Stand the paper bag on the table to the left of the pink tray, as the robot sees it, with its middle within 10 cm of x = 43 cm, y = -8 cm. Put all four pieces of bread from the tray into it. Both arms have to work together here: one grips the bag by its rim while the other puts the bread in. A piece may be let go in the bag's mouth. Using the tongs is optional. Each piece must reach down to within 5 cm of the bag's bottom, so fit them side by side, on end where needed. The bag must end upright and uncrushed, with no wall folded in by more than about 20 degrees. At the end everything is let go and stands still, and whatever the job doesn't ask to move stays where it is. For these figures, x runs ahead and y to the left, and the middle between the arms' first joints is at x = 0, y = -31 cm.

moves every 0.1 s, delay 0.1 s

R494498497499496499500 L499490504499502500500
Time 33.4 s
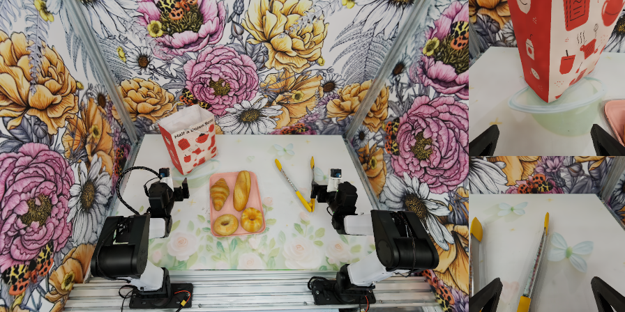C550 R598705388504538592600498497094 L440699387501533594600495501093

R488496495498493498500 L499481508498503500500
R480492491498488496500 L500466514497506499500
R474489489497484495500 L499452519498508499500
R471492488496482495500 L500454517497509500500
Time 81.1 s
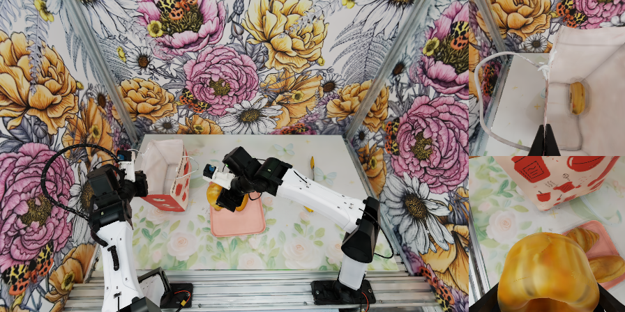C550 R490669353446580526534493594079 L422660368502547588600498499002

R466439501512497527500 L504504500501504500500
R463438502512496527500 L503505500500503500500
R460436503513495528500 L503506499
R462437503513495527500 L502505499
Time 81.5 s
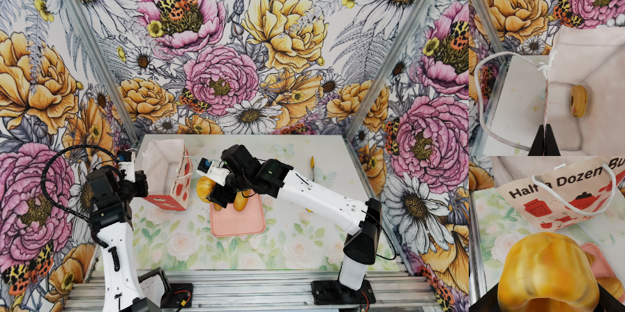C550 R482660354434569530533491594079 L423659368504545589600498497002

R457439506513494527500 L501504499
R453444509513493526500 L501502499
R452450511513492524500 L501502499
R450457512513491522500 L500502500
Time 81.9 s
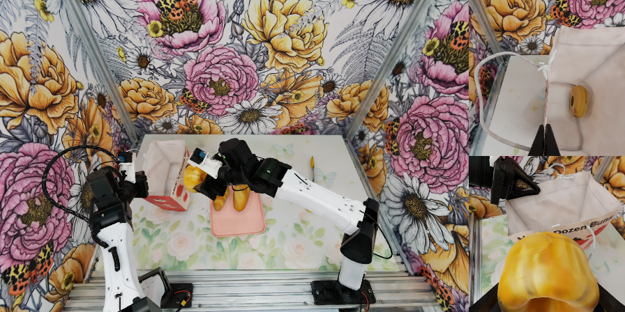C550 R472649357422553533531488594079 L423660367505545589600498495002

R450460512513490521500 L500503500
R449458513514490521500 L500503500
R462462508512492518500 L500503500
R463465508512491517500 L500502500
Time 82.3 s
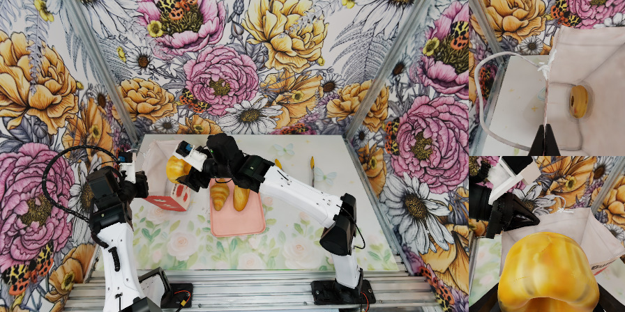C550 R459645362414540531527484595079 L423660367505545589600498495002

R462468508513491516500 L500502500
R458468511513490517500 L499502500
R470476506511492513500 L499502499
R480488502508494509500 L499502499
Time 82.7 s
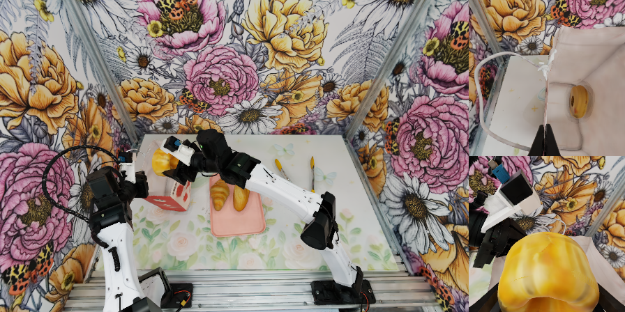C550 R448642366409530528523480595079 L423660367505545589600498495002

R487492500507495507500 L500502500
R487491500507495507500 L500502500
R486493501507496507500 L499502500
R488493501506496506500 L499502499
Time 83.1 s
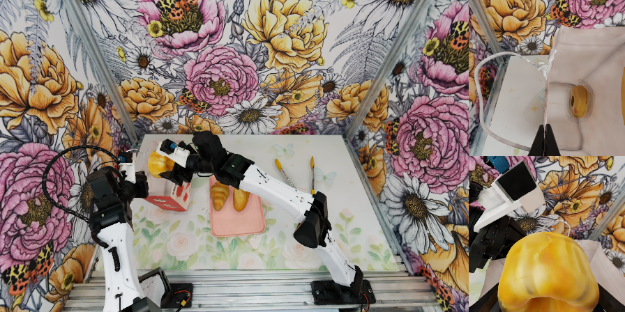C550 R445646367408530526519478596079 L423660367505545589600498495002

R490490501506497507500 L499502499
R492486500506497508500 L500502500
R494485501506497508500
R494489501505497508500
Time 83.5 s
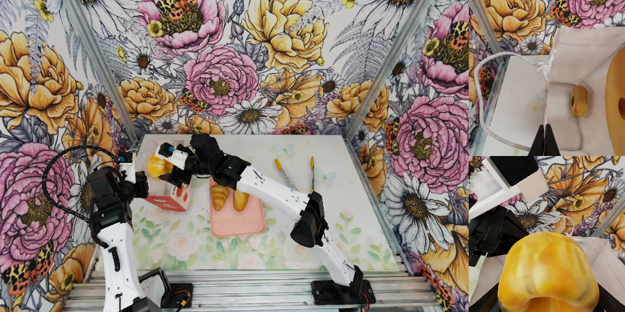C550 R443649367408530525518476596079 L423660367505545589600498495002

R494494501505498507500 L499502499
R494493500504498506500 L499502499
R495487500505498507500
R496481500505498508500
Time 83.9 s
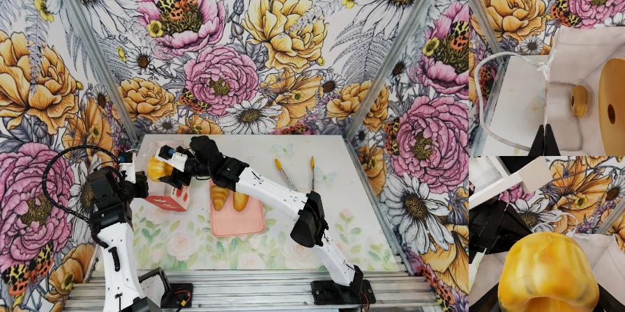C550 R443652367408531524517476596079 L423660367505545589600498495002

R496481500505498508500
R496483499505498507500
R496484499504498507500
R496485499504498506500
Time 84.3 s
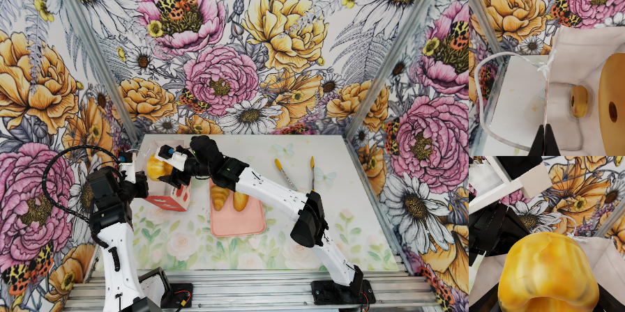C550 R442651367407529524517475595079 L423660367505545589600498495002

R498487499503499505500
R498489499502499504500
R500493500
R501495500
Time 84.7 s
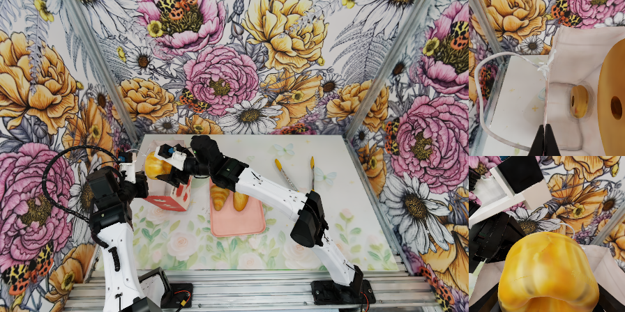C550 R441648367406524523517474595079 L423660367505545589600498495002

R501497500
hold
hold
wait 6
R501499500500501500515
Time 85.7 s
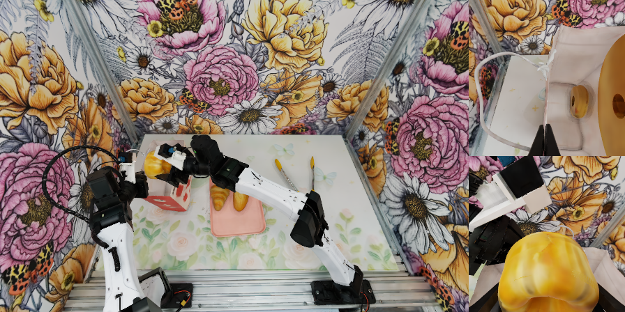C550 R441648367405523523516473595079 L423660367505545589600498496002

R501499499500501500515
R501499500500501500510
R501498500
R501496501
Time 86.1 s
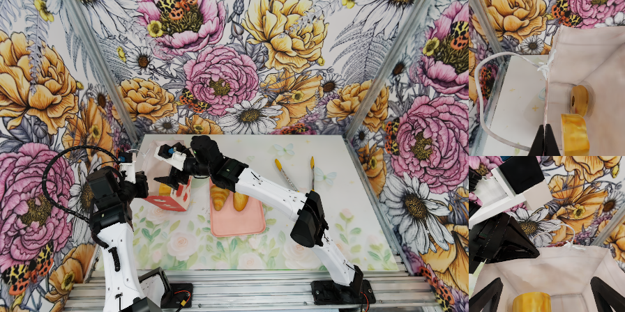C550 R441649367406524523516474595093 L423660367505545589600498496002

R501496500
R501496501
R501497500
R508494501498503499500
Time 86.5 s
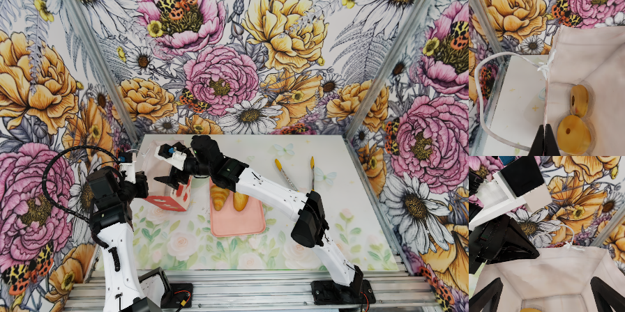C550 R441648367406523523516473595093 L423660367505545589600498496002

R515492500495505498500
R528488500490510496500
R538485500487513495500
R531490501488512495500
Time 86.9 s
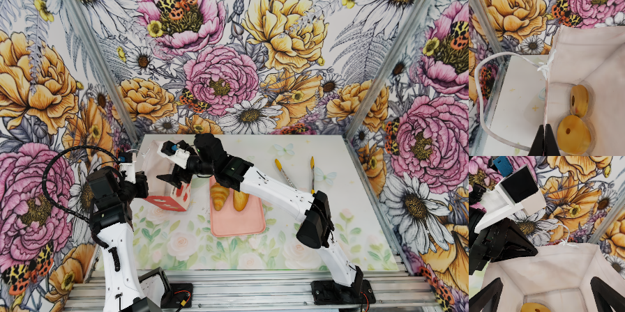C550 R446644366407526527521477595093 L423660367505545589600498496002

R534499506486514494500
R536512511483517492500
R540531515479520489500
R541536518478521490500
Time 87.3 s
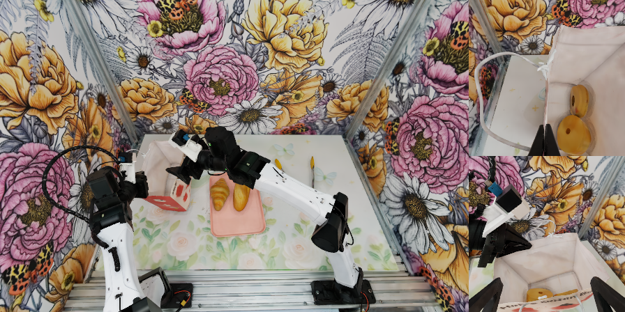C550 R459638367413533537535488593093 L423660367505545589600498496002

R539541520479521491500
R536544521480521492500
R526538517484516493500
R525538516485516494500
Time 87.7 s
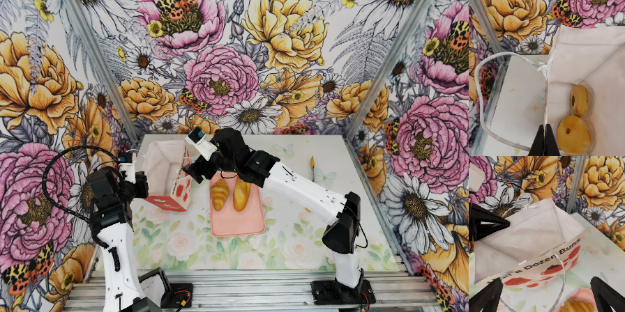C550 R469646372423544545551500586093 L423660367505545589600498496002

R526537516485516494500
R524533513487514495500
R526534515486515495500
R528535516485517495500
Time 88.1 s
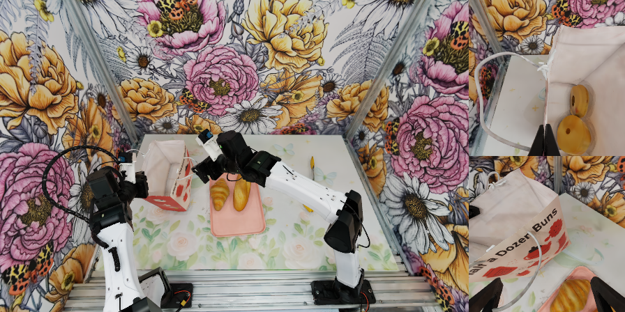C550 R475655377432554550563508578093 L423660367505545589600498496002

R525530513487514495500
R527533514486515494500
R529538514485516494500
R525537512486514494500
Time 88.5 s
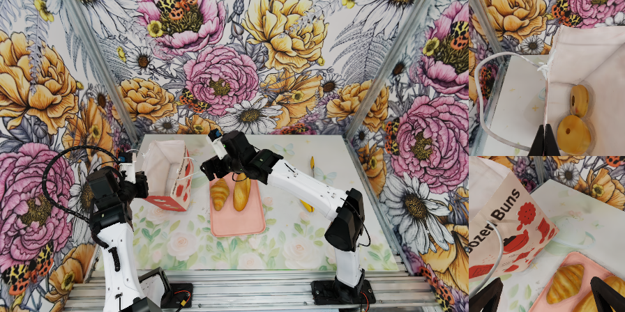C550 R484662382442562553574515565093 L423660367505545589600498496002

R527542513484515493500
R528545514483516492500
R523544512485514492500
R524549514484515492500
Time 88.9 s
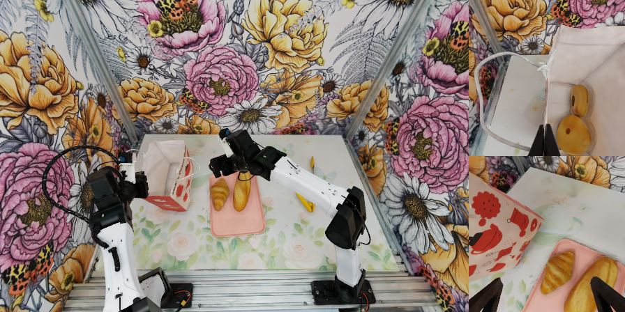C550 R491667385450568553582519553093 L423660367505545589600498496002

R525552515483516492500
R522546514485514493500
R525547515484515492500
R526546515483516492500
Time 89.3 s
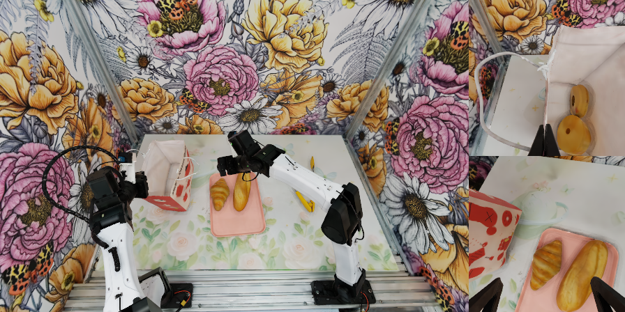C550 R499677390461578550590521537093 L423660367505545589600498496002

R521541512485514493500
R524546512483516492500
R525548510482517491500
R519542507484514492500
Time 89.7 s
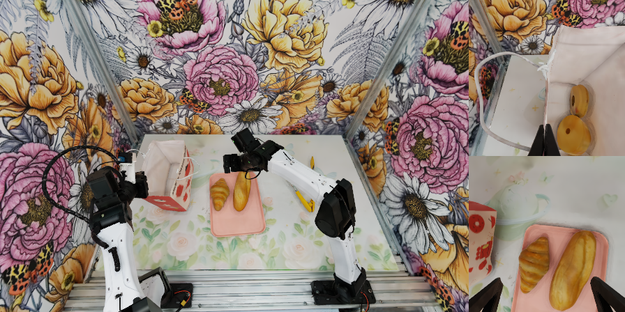C550 R504684394469583546595522523093 L423660367505545589600498496002

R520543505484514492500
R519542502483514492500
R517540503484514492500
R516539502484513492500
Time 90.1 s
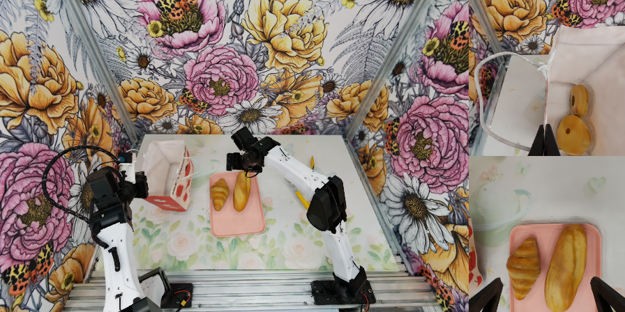C550 R508690397477589540597522508093 L423660367505545589600498496002

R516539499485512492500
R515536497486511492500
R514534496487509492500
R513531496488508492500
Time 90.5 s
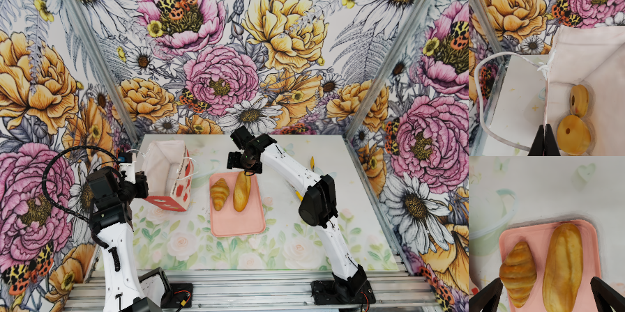C550 R510695399483592534598520495093 L423660367505545589600498496002

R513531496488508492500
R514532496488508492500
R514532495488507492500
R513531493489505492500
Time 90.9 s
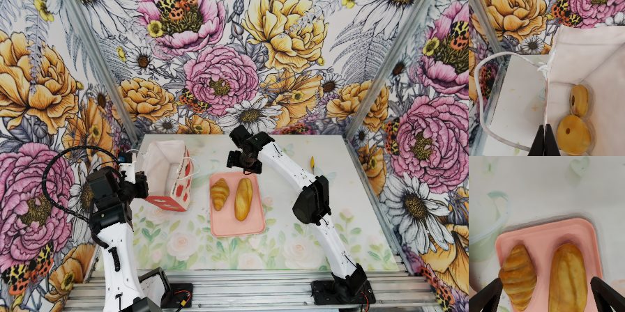C550 R511697401485594531597519488093 L423660367505545589600498496002

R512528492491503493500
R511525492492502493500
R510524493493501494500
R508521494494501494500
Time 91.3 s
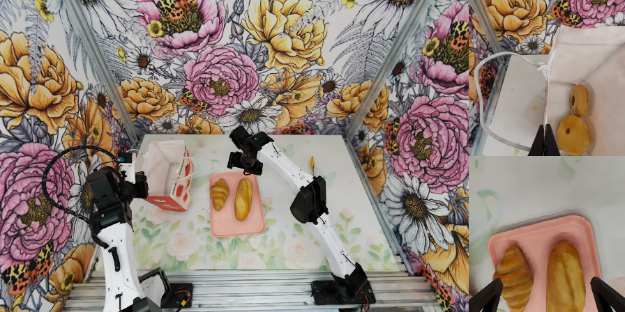C550 R512699400488595528597517485093 L423660367505545589600498496002

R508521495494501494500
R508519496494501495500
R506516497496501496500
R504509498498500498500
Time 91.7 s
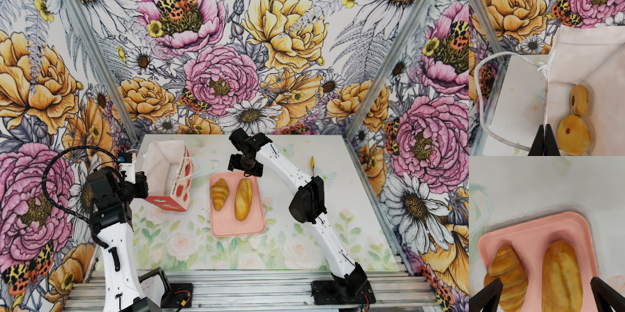C550 R513704399492597523598512483093 L423660367505545589600498496002

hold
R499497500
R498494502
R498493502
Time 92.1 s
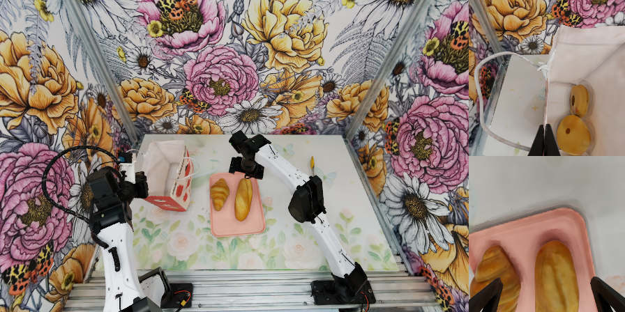C550 R514706398494597522598510483093 L423660367505545589600498496002

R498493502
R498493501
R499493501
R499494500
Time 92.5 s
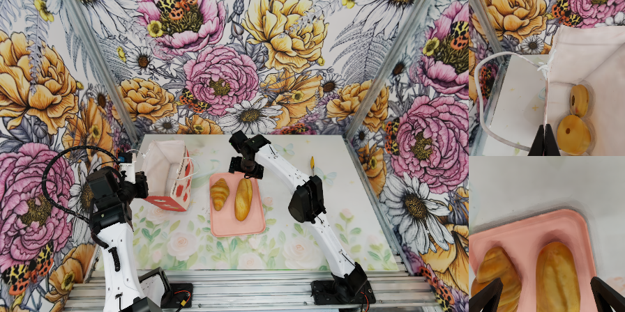C550 R514706399493597522598511483093 L423660367505545589600498496002

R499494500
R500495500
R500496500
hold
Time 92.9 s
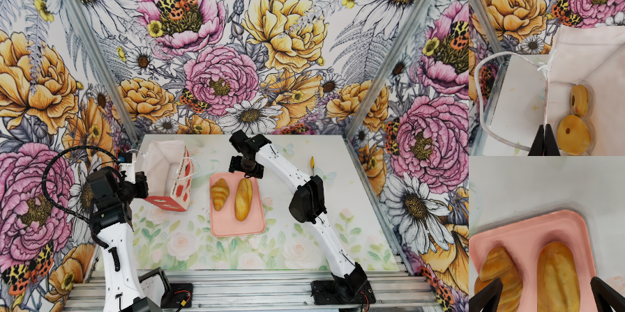C550 R514704399492597523598512483093 L423660367505545589600498496002

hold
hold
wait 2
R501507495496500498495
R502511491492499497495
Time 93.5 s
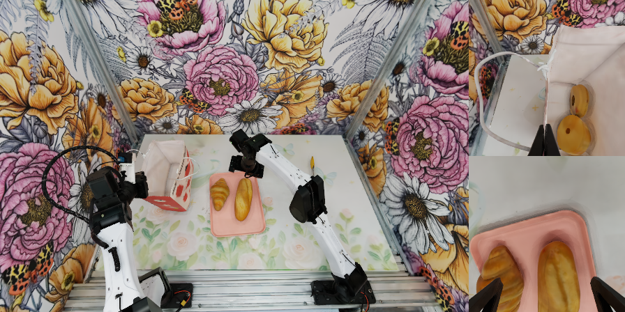C550 R514704399492597524598512483092 L423660367505545589600498496002

R504521486488498496492
R505536482484498495492
R508547478481498493492
R506546484485499494500
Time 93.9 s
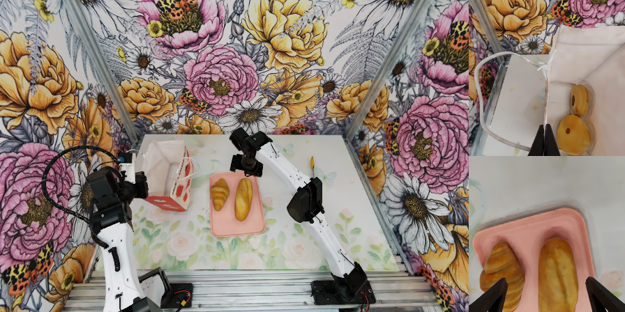C550 R514705397494598518598509484080 L423660367505545589600498496002

R503538489489499496500
R502531492492499498500
R500525496495499500500
R499523498496500500500
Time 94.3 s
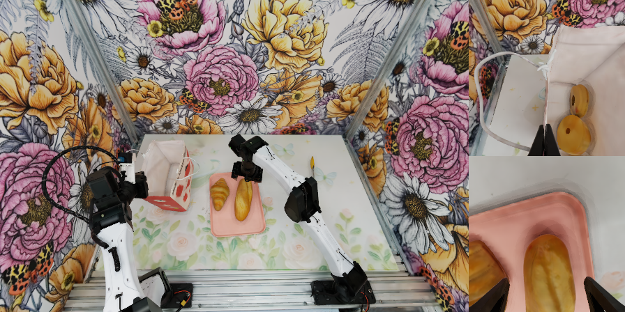C550 R516714394498599510599503484079 L423660367505546589600498496002

R497515501
R495508503
R496510502
R498511500
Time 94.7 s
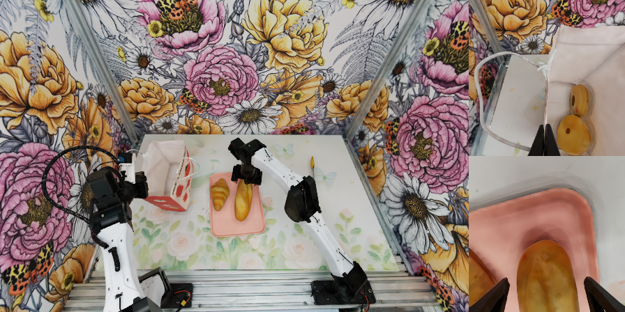C550 R515717395498599510599503484079 L423660367505546589600498496002

R499510499
R499507498
R499505498
R500505497
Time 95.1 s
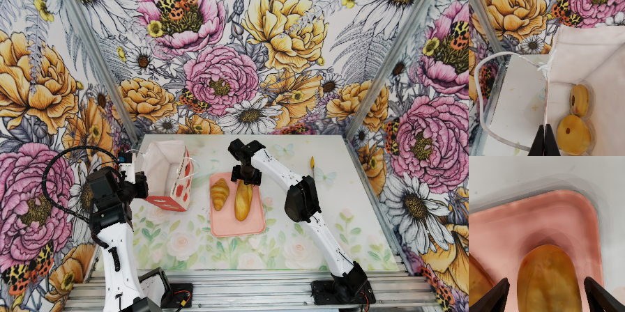C550 R515718395498599510599504484079 L423660367505546589600498496002

R500505497
R500505497
R500503498
R500503499
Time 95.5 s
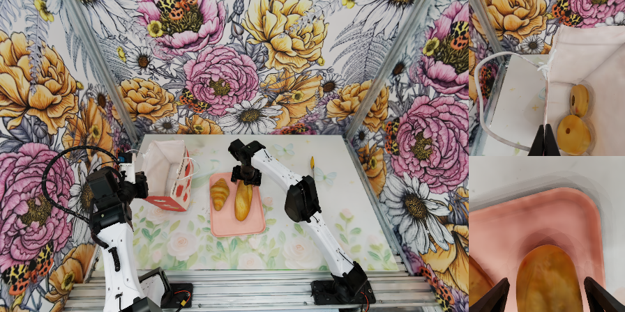C550 R515719395497600509599504484079 L423660367505546589600498496002

R500503499
R501502499
R501502499
R501502499
R501502499
R501502499
R501502499
R501502499
R501502499
R501502499
R501502500
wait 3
